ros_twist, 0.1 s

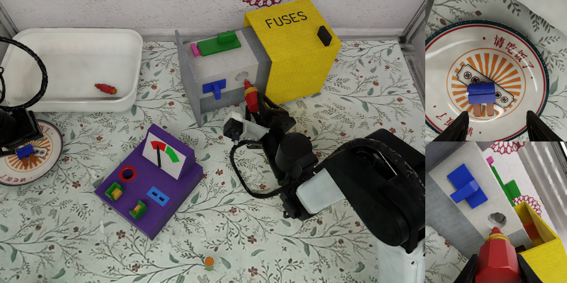R 447 -97 105, 95 30 -1, 16 -49 86, 38. L 377 424 58, 18 4 -98, 49 -87 5, 61. Camera 15 5 708, 49 -1 -87, -1 -100 0

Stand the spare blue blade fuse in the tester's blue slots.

right_twist: {linear: {x: 0.000, y: 0.000, z: 0.000}, angular: {x: 0.00, y: 0.00, z: 0.00}}
right_gripper: {position: 0.000}
left_twist: {linear: {x: 0.003, y: -0.005, z: 0.000}, angular: {x: -0.03, y: -0.02, z: -0.01}}
left_gripper: {position: 0.062}
